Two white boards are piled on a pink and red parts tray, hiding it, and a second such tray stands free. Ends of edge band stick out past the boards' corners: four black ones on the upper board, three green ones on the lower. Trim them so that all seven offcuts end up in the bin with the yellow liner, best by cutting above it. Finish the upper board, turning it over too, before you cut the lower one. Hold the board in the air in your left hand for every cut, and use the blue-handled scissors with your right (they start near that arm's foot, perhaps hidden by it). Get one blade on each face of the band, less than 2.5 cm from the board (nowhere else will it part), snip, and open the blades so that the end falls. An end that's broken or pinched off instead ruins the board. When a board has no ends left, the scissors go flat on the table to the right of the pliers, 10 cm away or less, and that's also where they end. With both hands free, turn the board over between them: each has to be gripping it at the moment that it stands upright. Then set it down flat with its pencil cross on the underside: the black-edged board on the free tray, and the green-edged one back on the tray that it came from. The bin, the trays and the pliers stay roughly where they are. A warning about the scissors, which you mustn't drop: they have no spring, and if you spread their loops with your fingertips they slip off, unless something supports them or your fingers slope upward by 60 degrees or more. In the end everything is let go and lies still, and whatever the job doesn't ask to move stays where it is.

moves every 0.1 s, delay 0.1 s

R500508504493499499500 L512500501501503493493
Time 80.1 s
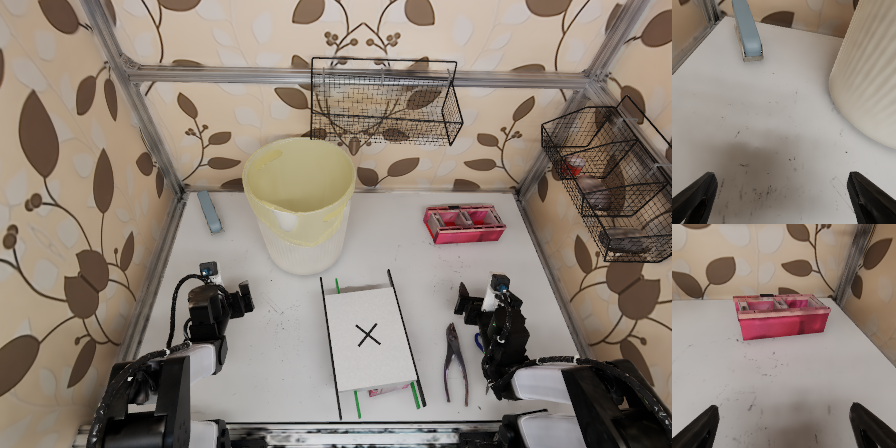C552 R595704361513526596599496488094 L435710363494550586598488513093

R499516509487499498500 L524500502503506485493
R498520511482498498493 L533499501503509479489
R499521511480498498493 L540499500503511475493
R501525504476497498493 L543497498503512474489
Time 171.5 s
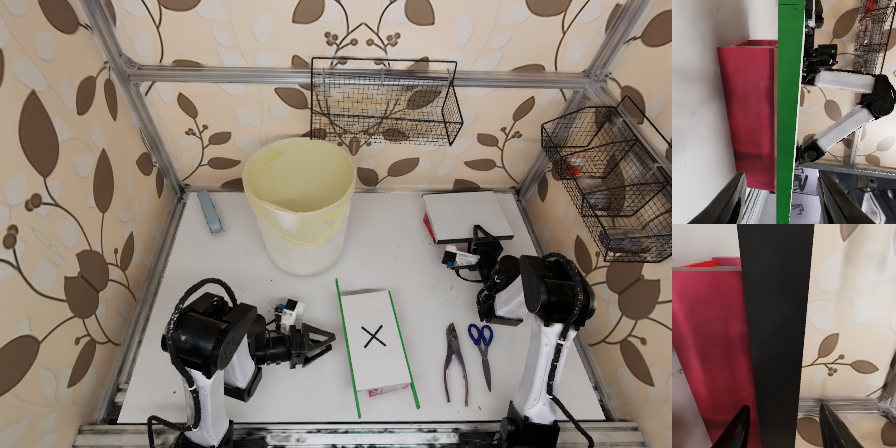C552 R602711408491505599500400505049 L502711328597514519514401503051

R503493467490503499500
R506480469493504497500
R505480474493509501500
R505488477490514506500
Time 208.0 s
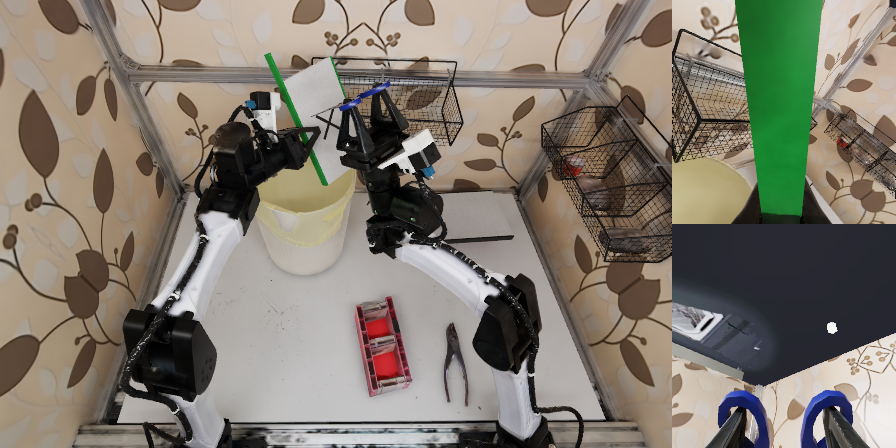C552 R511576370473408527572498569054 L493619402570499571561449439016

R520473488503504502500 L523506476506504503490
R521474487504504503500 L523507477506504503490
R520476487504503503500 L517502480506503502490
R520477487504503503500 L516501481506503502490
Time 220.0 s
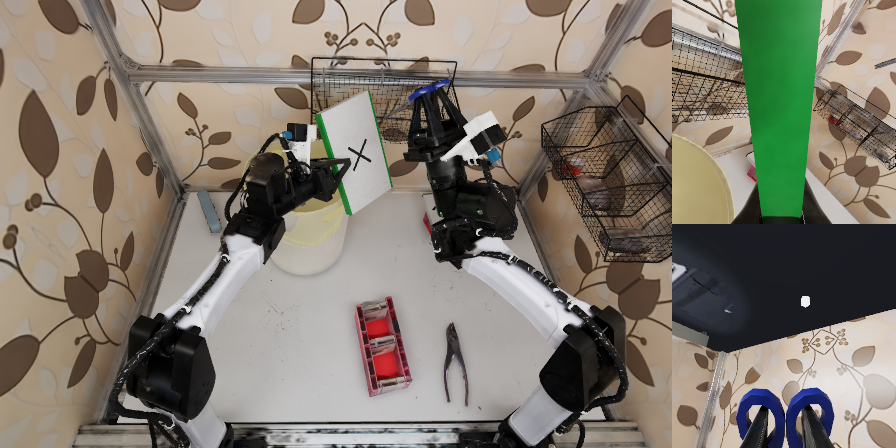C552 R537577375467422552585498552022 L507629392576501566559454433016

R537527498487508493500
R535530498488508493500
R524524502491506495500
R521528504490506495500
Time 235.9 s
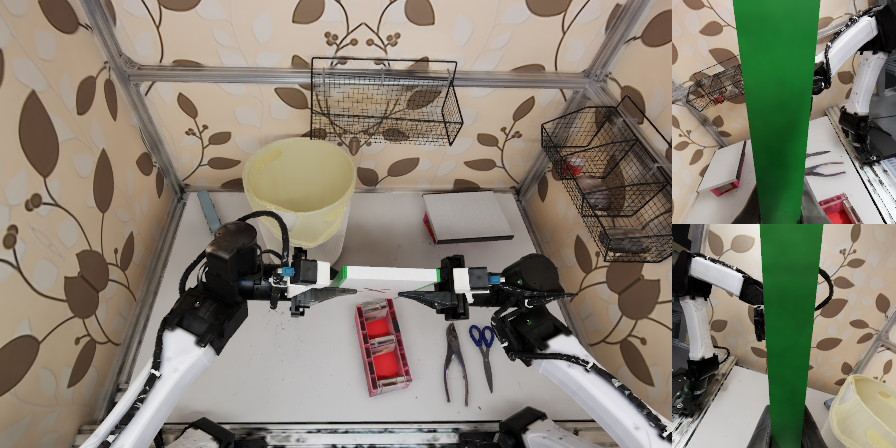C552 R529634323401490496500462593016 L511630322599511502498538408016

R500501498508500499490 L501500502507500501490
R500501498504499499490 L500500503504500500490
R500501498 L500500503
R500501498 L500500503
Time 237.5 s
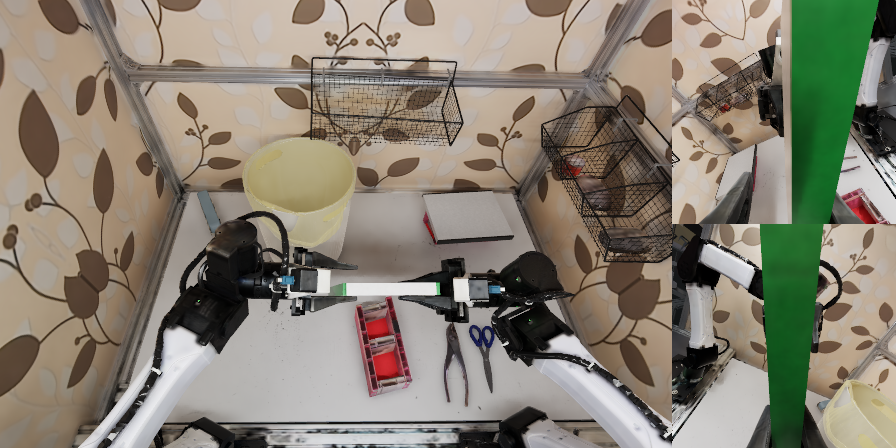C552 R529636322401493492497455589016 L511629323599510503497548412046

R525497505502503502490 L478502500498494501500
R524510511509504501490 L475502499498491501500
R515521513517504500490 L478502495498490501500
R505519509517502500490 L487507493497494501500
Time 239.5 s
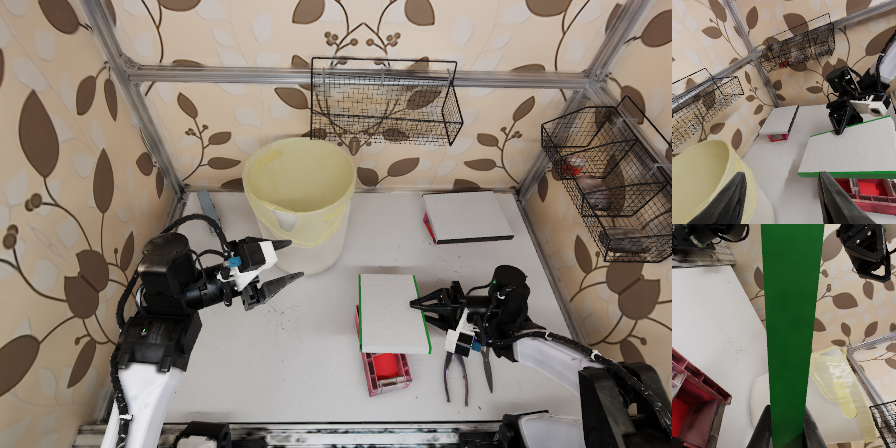C552 R543681335400505503496407537016 L485629334588513545538535415051

R511538491532498499490 L482522506486493497500
R508528491526497500490 L487520502488495498500
R505520492521497501490 L491519500489497498500
R503517492516496502490 L494518498490499498500
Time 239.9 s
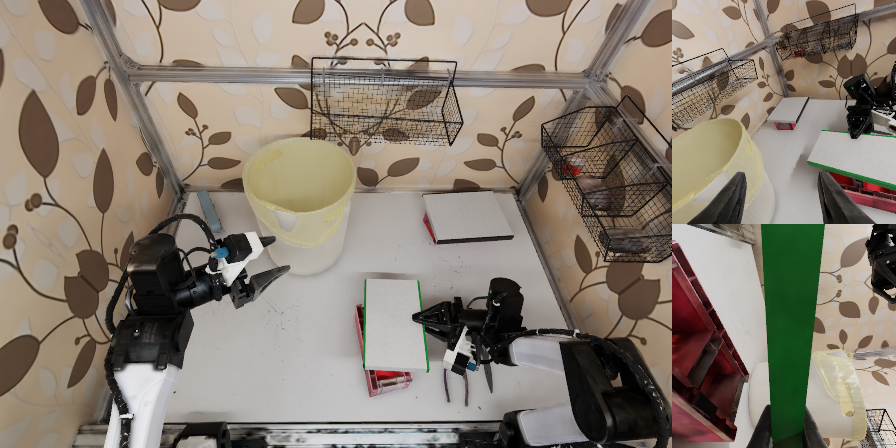C552 R546693334400507505493401515016 L479631338584515553548528416051

R502518491511496502490 L495517498491499498500
R502513492509497502490 L496516497492500498500
R502508493508497502490 L498515497492500498500
R502506493507497502490 L498515497492500498500
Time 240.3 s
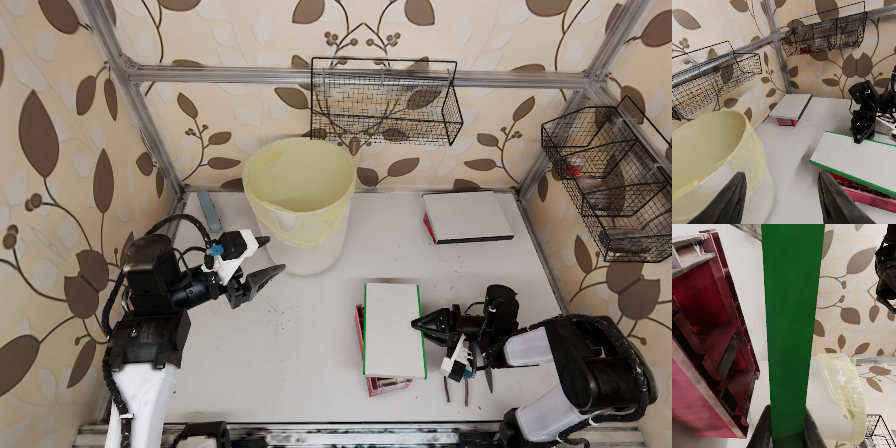C552 R547700334400507505493400506016 L477632339582516555551524417051

R501506493505497502490 L499515496493501498500
R501507492504497502490 L498515497493500498500
R501508491503497502490 L498515497493501498500
R501506492503497502490 L498515496494501499500
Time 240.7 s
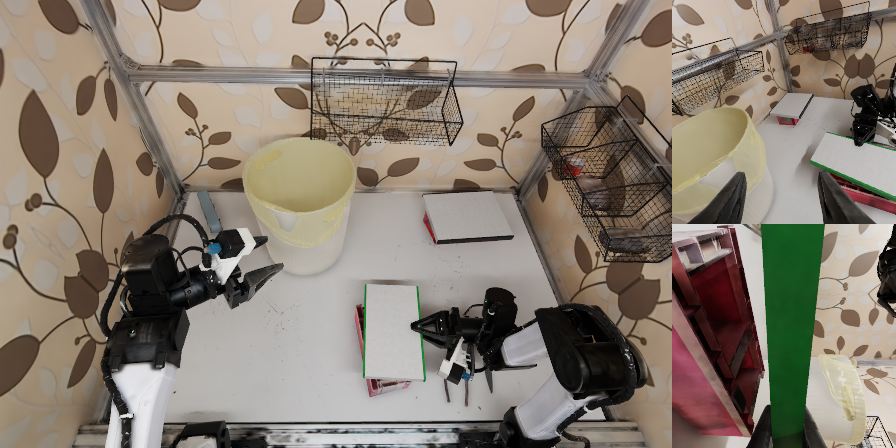C552 R547702334400507506493400504016 L476633339581516556552522418051

R501503492503497502490 L500515496494501499500
R501500492503497502490 L501514495494502499500
R501499492502497502490 L502514495495502499500
R501499492501497502490 L502514495495502499500
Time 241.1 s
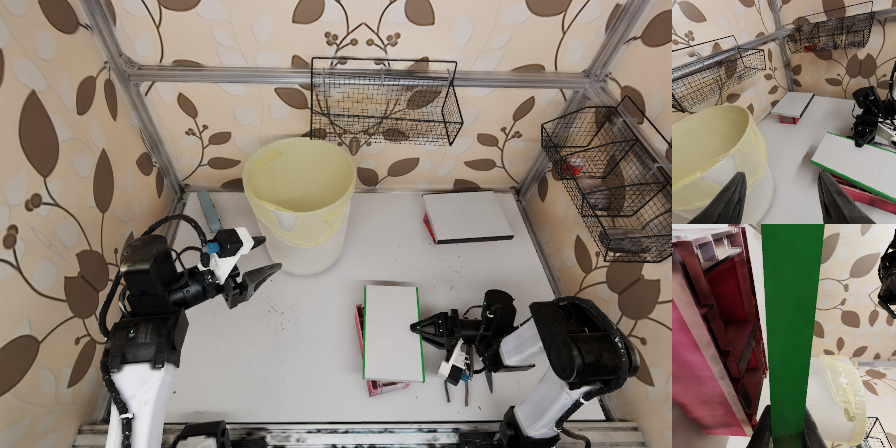C552 R547703334400507506493400501016 L475633339581517557553521418051

R501500492500497502490 L502513496495502499500
R501500492500497502490 L502511496496502499500
R501500493 L501506497497502499500
R501499496 L501504498
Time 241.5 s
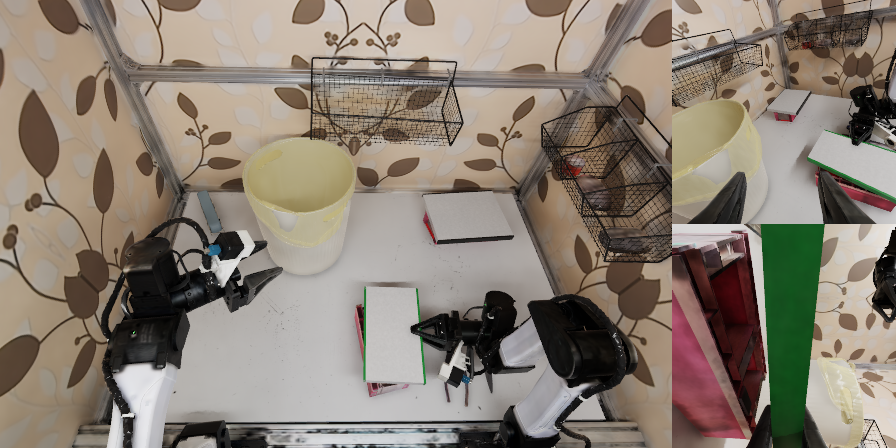C552 R547703332400506504494400500016 L476636338581518555553518417051

R501499498
hold
hold
hold
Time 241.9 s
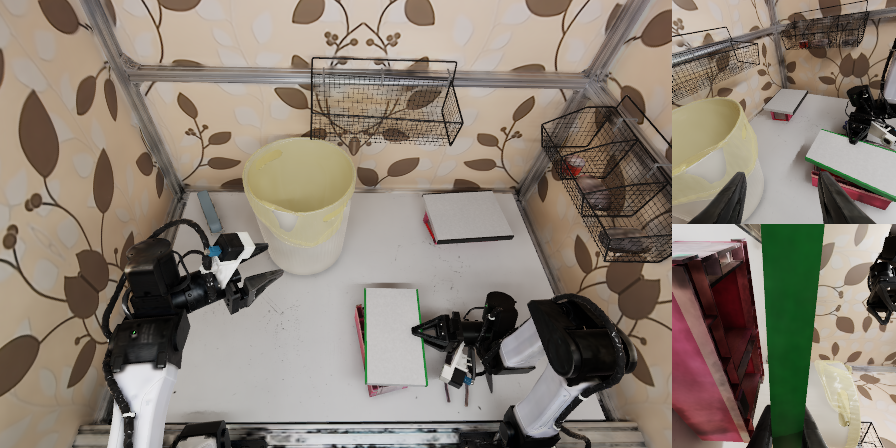C552 R547703332400505503495400500016 L476637338582518554552516416051

hold
R497505499
R494508498
R494512499
R495509502
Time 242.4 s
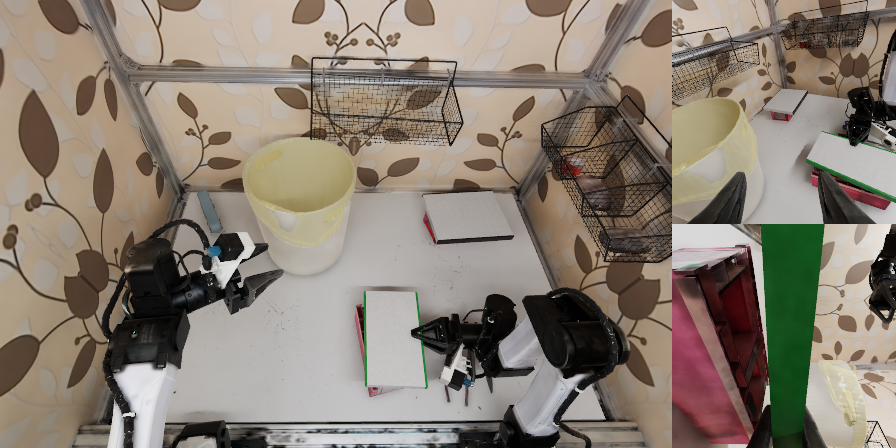C552 R547705331400504502496400503016 L476637338582518554552516416051

R497506504504502499490
R498503505505502499490
R498505505504502499490
R499507505503502499490
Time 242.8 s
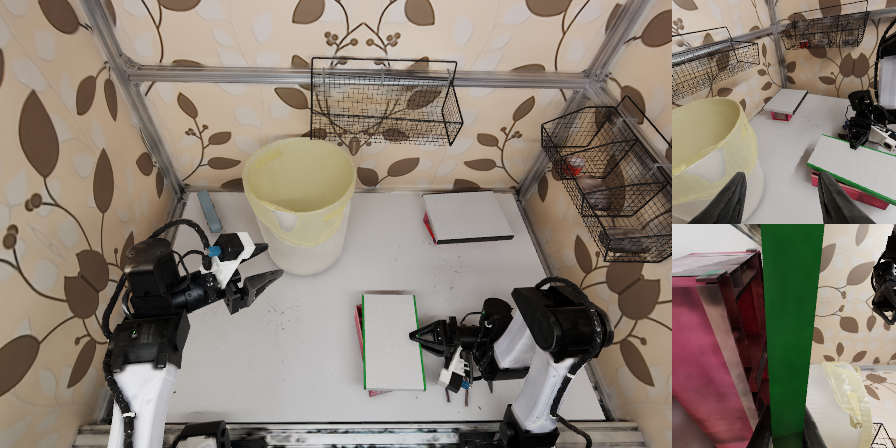C552 R546708330400504502496400503016 L476637338582518554552516416051

R500507506503502499490
R500504506504502499514
R499503506504502499507
R498503505503502499519
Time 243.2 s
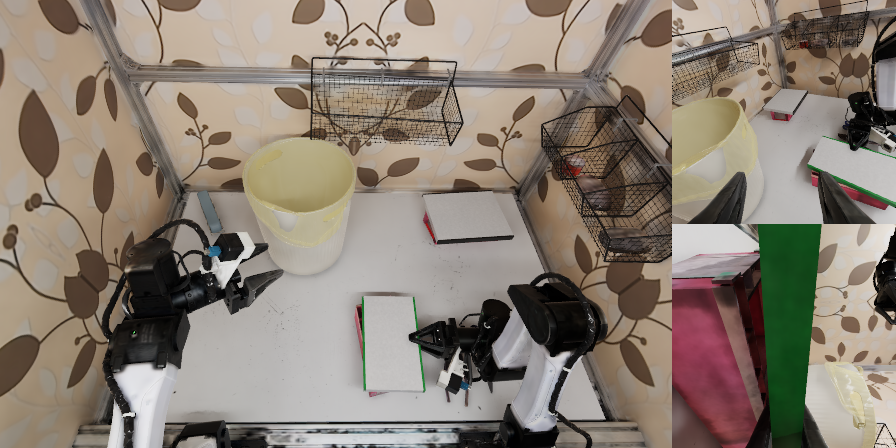C552 R546709330400504501496400503021 L476637338582518554552516416051

R498504505502502499510
R499504505502502499520
R499505506501502499513
R499505506499502498507
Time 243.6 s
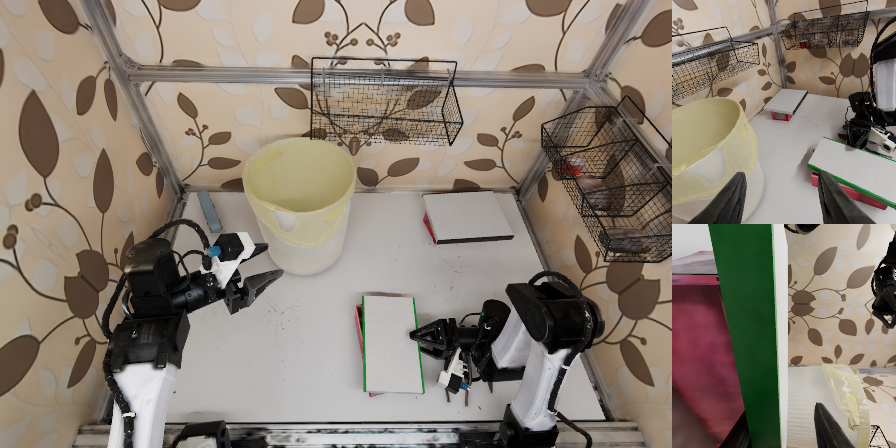C552 R546709330400504501496400500044 L476637338582518554552516416051

R499506505499503498500
R499505505498503498500
R499504504499503498500
R499504505499503498500
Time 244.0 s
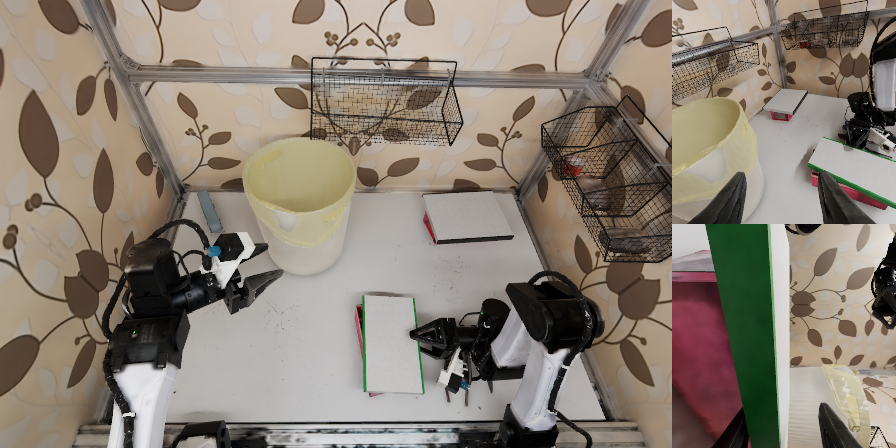C552 R546709330400504501496400500048 L476637338582518554552516416051

R500503505499503498500
R500502504
R500501503
hold
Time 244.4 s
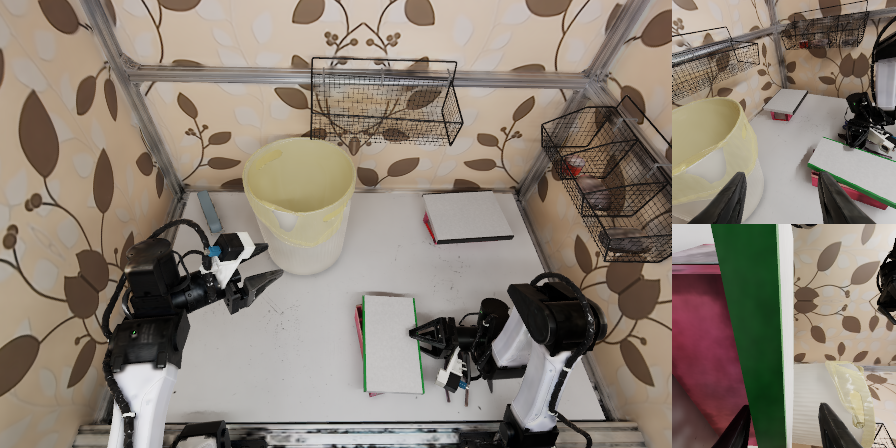C552 R546710331400505503495400501048 L476637338582518554552516416051

hold
hold
hold
hold
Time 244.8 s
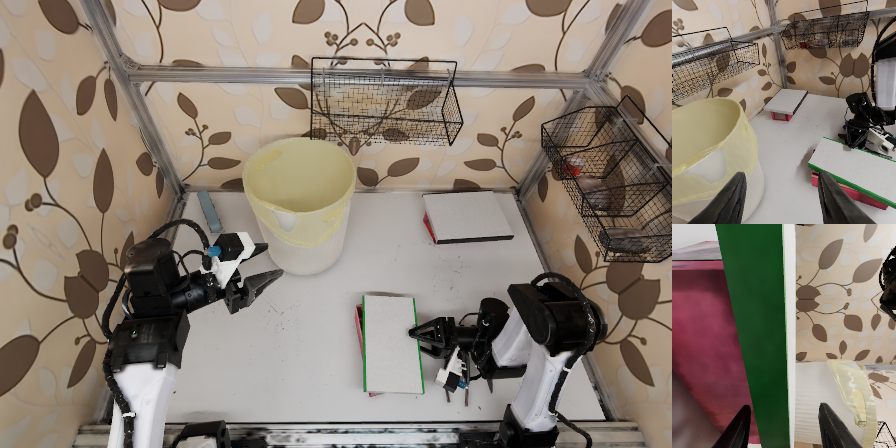C552 R546711332400506504494400502048 L476637338582518554552516416051

R511497503499505501500
R523496507498510501500
R533495509496514501500
R536494509496514501500
R523497502496508501500
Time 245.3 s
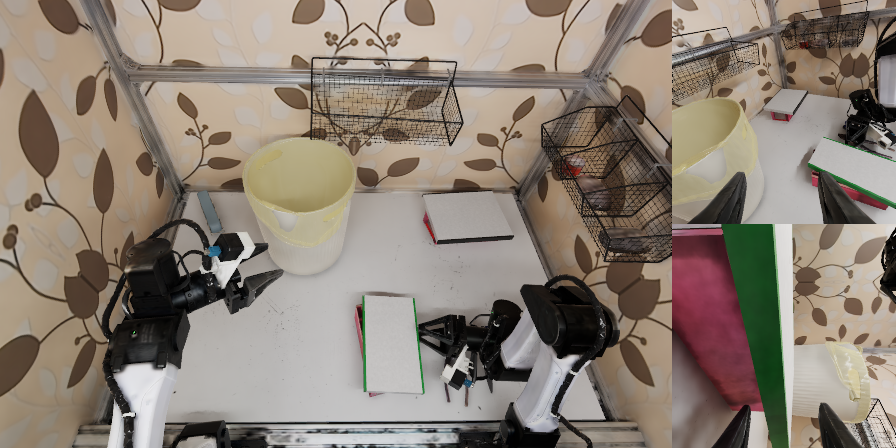C552 R554709336401506516494400502048 L476637338582518554552516416051

R520481503492509503500
R521465507488513504500
R517467507490511504500
R510483505490507503500
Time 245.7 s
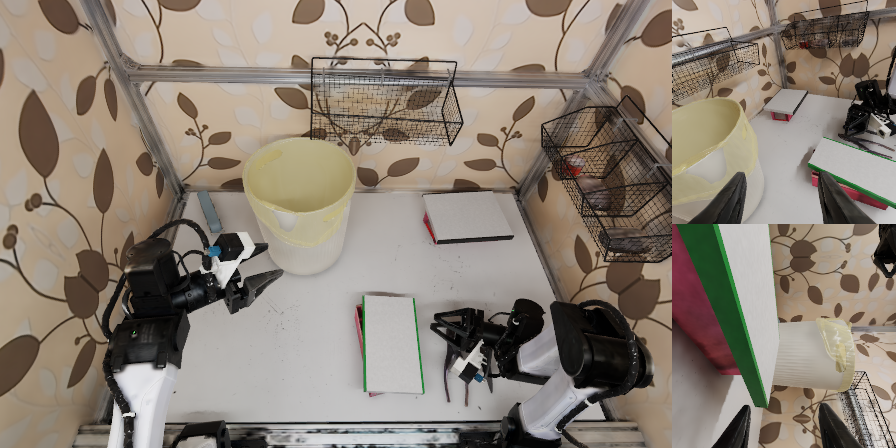C552 R562698340405505531495400500048 L476637338582518554552516416051

R502505499487502504500
R501508499489501503500
R501506499492501502500
R501504499495501501500
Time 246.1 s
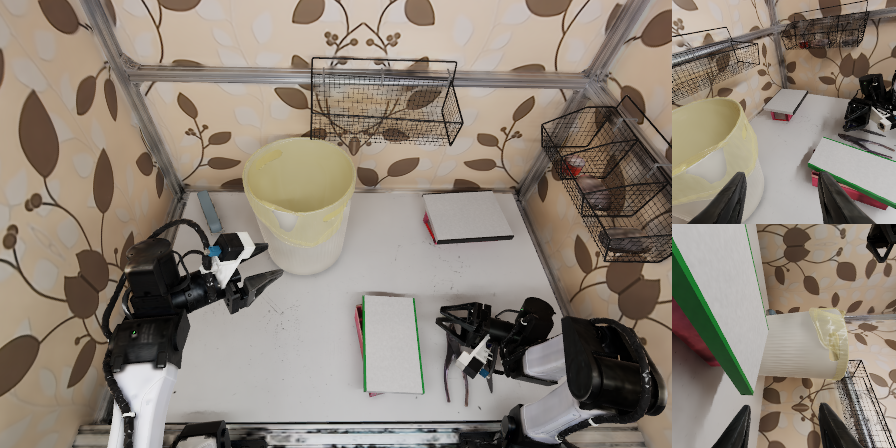C552 R563698340405505531498400508048 L476637338582518554552516416051

R501504499496501501500
R501503499
R501502499
hold
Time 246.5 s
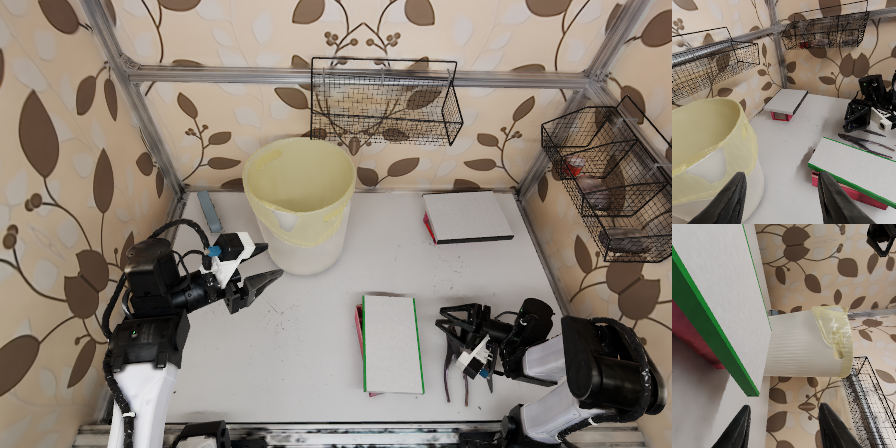C552 R563699339405505532499401513048 L476637338582518554552516416051

hold
hold
hold
hold
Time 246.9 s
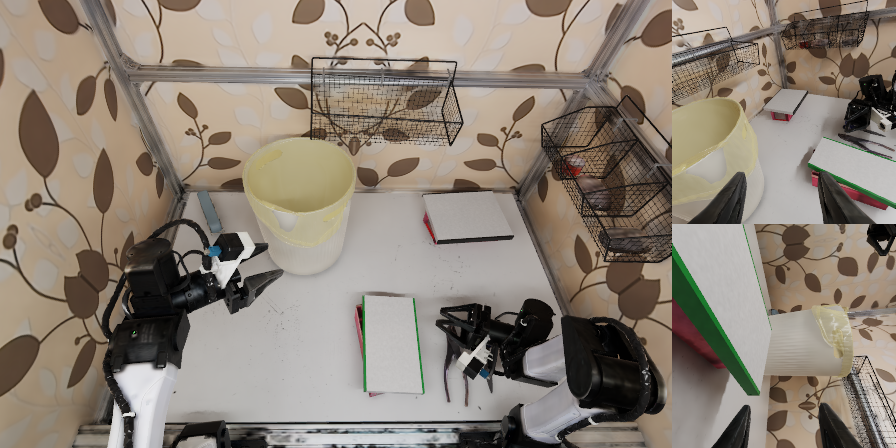C552 R563699339405505532499401512048 L476637338582518554552516416051

hold
hold
hold
hold
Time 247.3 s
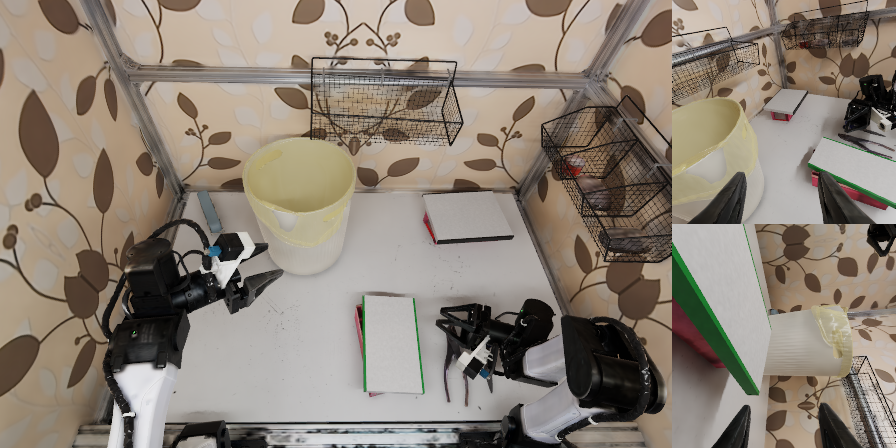C552 R563699339405505532499401512048 L476637338582518554552516416051

hold
hold
hold
hold
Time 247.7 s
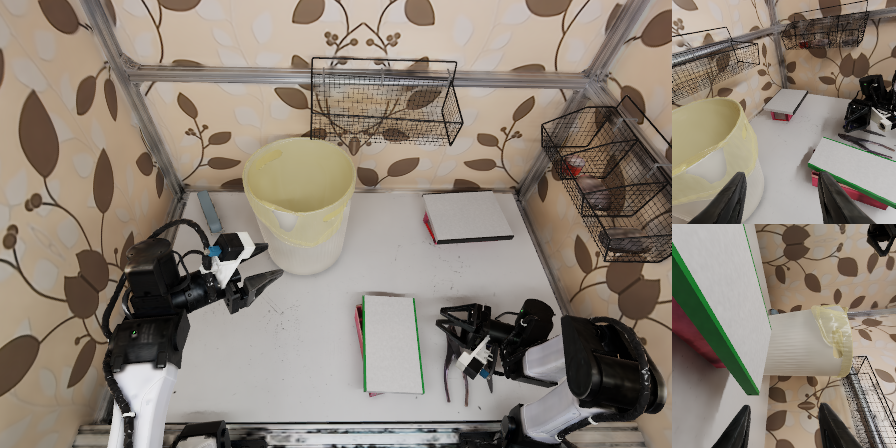C552 R563699339405505532499401512048 L476637338582518554552516416051

hold
hold
hold
hold
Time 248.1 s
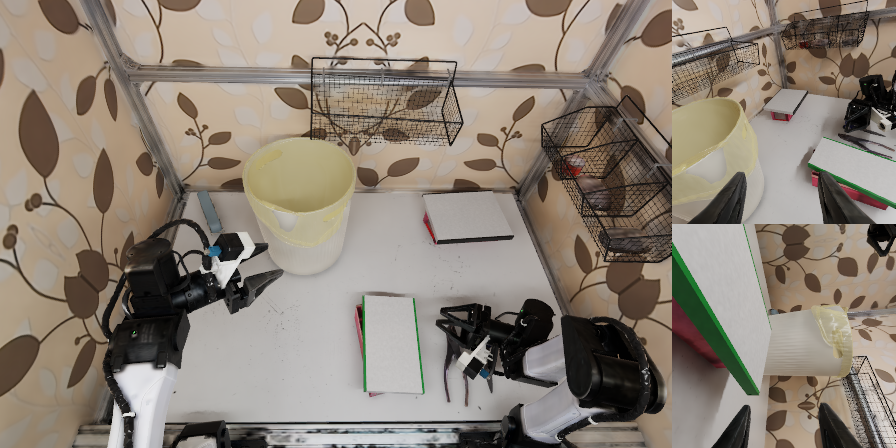C552 R563699339405505532499401512048 L476637338582518554552516416051

done
